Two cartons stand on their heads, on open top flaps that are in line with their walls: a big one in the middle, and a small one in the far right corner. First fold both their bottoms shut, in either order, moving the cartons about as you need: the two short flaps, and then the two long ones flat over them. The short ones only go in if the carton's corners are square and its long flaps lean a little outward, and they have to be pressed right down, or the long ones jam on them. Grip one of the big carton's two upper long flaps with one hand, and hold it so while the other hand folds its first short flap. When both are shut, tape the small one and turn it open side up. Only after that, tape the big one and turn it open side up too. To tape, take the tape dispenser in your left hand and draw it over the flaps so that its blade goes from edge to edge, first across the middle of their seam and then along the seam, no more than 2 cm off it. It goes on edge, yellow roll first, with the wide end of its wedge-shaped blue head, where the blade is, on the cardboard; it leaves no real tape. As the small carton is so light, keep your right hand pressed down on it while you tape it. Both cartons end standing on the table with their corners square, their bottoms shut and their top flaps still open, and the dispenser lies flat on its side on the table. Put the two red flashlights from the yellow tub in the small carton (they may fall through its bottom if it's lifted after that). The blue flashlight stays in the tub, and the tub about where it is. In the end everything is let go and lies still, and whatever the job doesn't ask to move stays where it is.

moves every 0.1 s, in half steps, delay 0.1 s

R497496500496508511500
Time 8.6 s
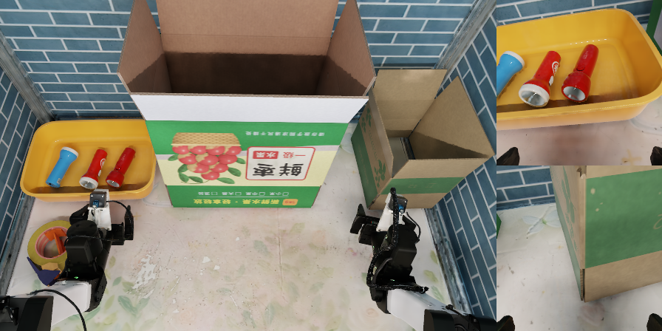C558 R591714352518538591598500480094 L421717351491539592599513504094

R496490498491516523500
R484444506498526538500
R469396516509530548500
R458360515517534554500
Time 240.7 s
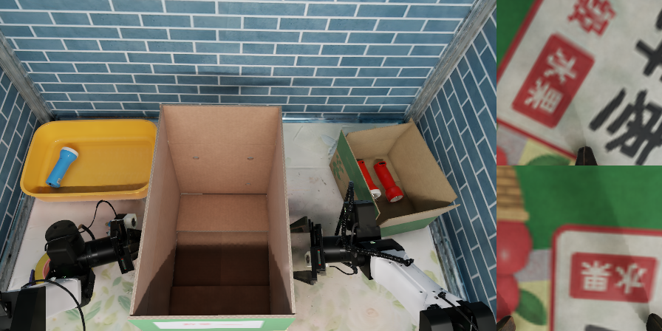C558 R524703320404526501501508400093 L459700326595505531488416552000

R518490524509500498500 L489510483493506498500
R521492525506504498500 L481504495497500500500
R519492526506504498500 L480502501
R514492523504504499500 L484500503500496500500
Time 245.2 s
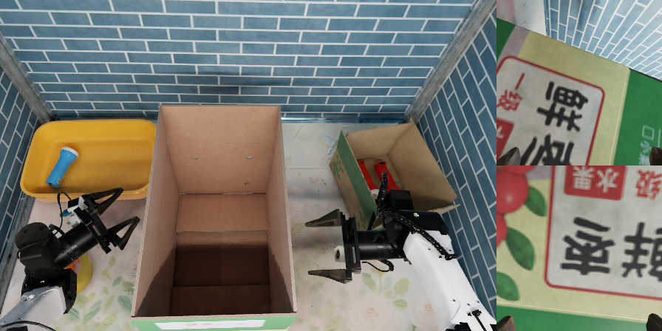C558 R537684315404528503501513401093 L442689340570506571480406528093

hold
hold
hold
hold
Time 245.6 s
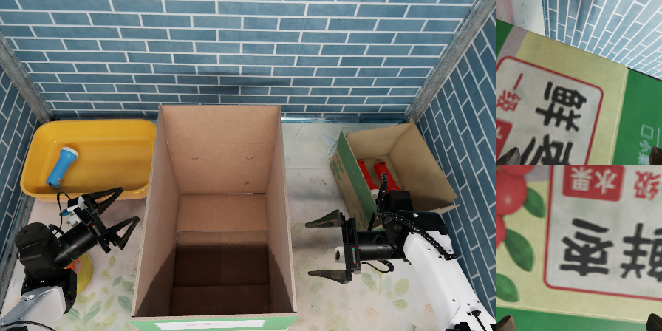C558 R537684315404528503501513401093 L442689340570506571480406527093

R498492494496500501500
R495482491490500501500
R494460490491500502500
R492438491
R493424495506500500500
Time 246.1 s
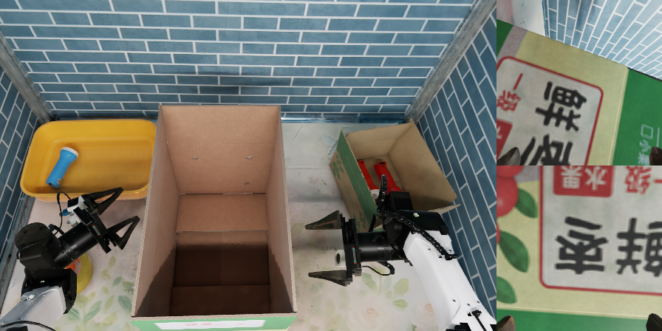C558 R537681314404528502500507400093 L442689340570506571480406527093

R495424497508500501500
R496440498507500499500
R494456500506498500500
R494470500
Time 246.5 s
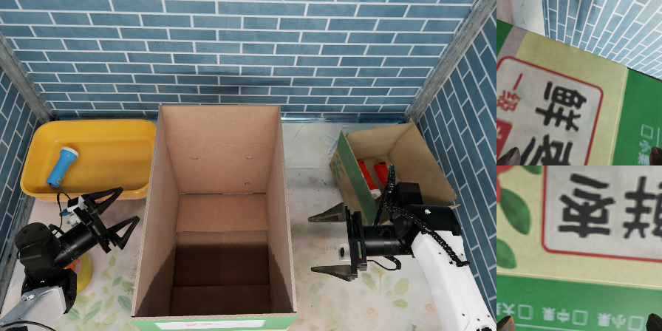C558 R536673314404528504499510401093 L442689340570506571480406527093

R494480500
R497484500
R496486501506498500500
R497486503506498500500
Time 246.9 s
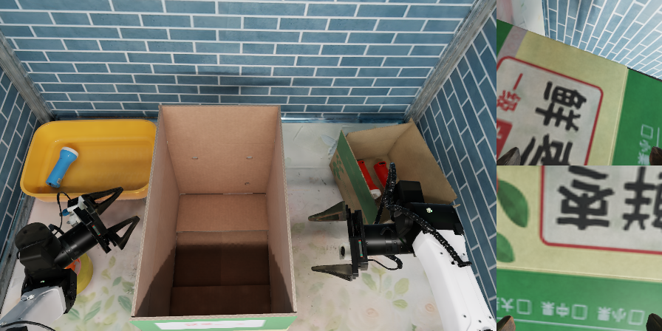C558 R536672314404528503499509400093 L442689340570506571480406527093

R497486503507498499500
R497488503506500500500
R498494501
hold
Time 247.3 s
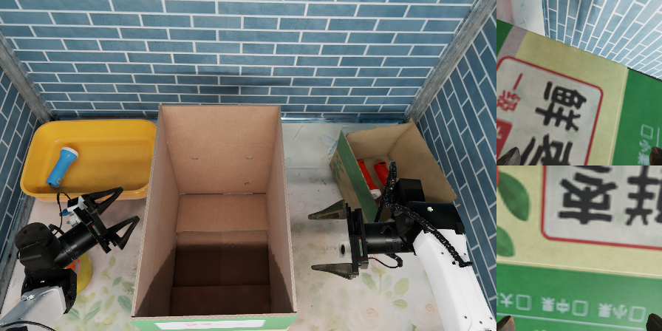C558 R536670314404528503500511401093 L442689340570506571480406527093

hold
hold
hold
hold
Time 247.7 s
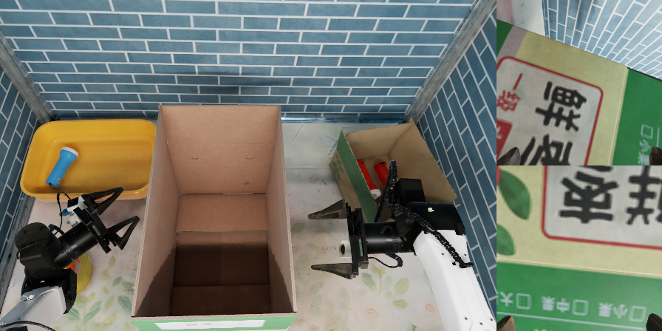C558 R536670314404528504500512401093 L442689340570506571480406527093

hold
hold
hold
hold
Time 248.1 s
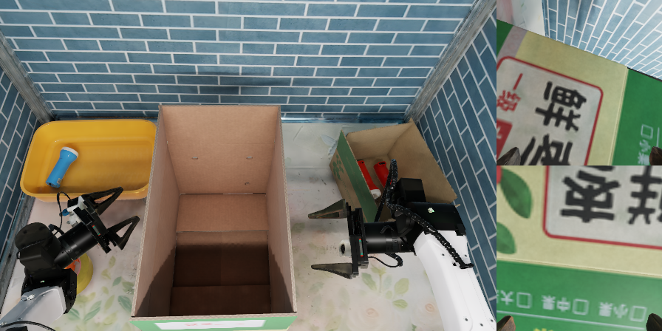C558 R536670314404528504500512401093 L442689340570506571480406527093

hold
hold
hold
hold
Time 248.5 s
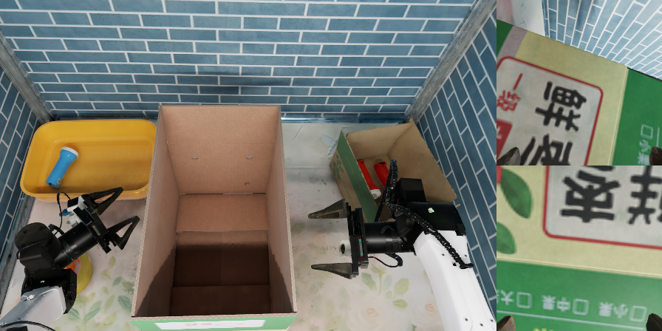C558 R536670314404528504500512401093 L442689340570506571480406527093

hold
hold
hold
hold
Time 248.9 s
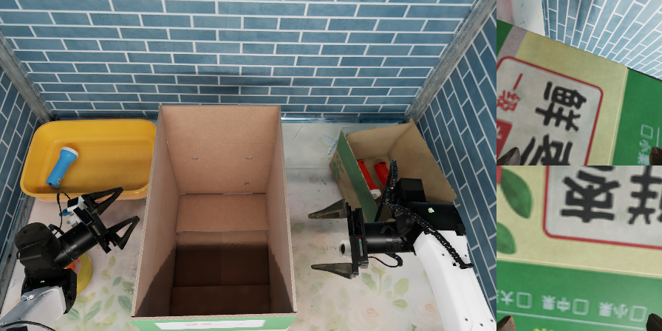C558 R536670314404528504500512401093 L442689340570506571480406527093

hold
hold
hold
hold
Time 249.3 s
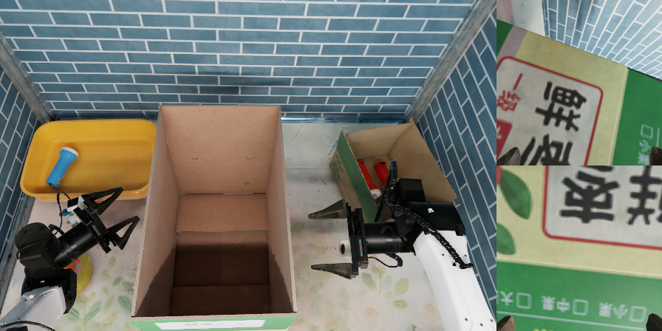C558 R536670314404528504500512401093 L442689340570506571480406527093

done
